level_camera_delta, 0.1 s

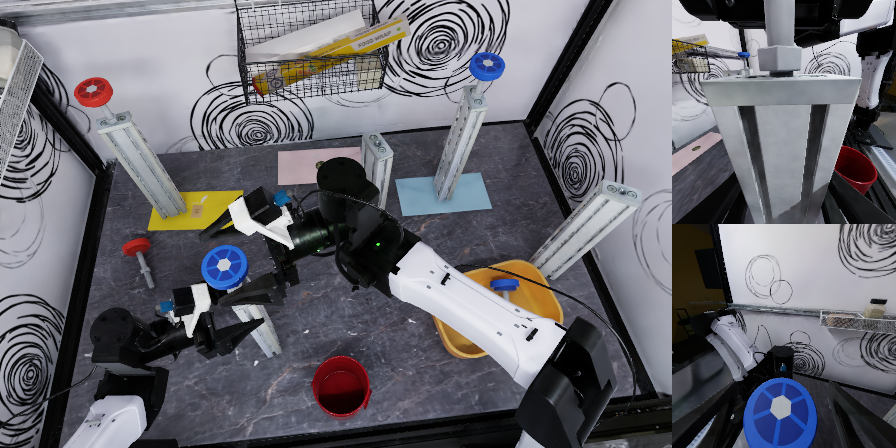R -155 480 215, -92 0 -40, -40 -1 92, 91. L -145 634 218, 93 -2 37, 37 1 -93, 61. Camera 865, -1 87 50, 100 1 0

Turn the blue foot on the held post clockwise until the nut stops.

R505501496500473499501 L500500500500500500478
